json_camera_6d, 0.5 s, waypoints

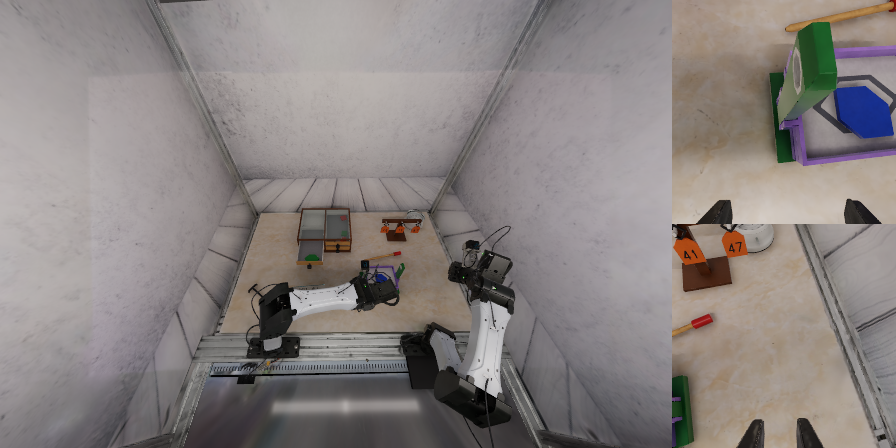R 454 165 712, 19 -6 98, 97 18 -17, 20. L 121 260 773, 13 10 99, 99 -2 -13, 63. Camera 902, 0 -65 -76
{"right": {"position": [0.454, 0.165, 0.712], "rotation": [0.165, -0.982, -0.091, 0.968, 0.179, -0.174], "gripper": 0.020}, "left": {"position": [0.121, 0.260, 0.773], "rotation": [-0.008, -0.995, 0.104, 0.992, -0.022, -0.128], "gripper": 0.063}}

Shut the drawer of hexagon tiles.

{"right": {"position": [0.454, 0.165, 0.712], "rotation": [0.166, -0.982, -0.092, 0.968, 0.180, -0.175], "gripper": 0.021}, "left": {"position": [0.009, 0.215, 0.783], "rotation": [0.030, -0.975, 0.220, 0.995, 0.009, -0.099], "gripper": 0.055}}
